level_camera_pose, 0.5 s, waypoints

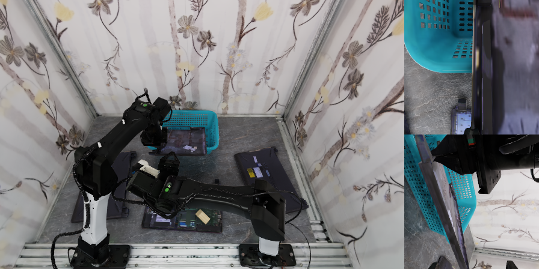R -108 627 396, 5 32 94, 20 -93 31, 54. L -187 710 526, -2 99 14, 100 1 2, 2. Camera 885, 1 77 64, 100 -1 0
R473657349505532594520407531054 L453678381498599514600501502002

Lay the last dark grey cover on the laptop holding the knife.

R472660347506535593518408534055 L451660382497590543600504498000
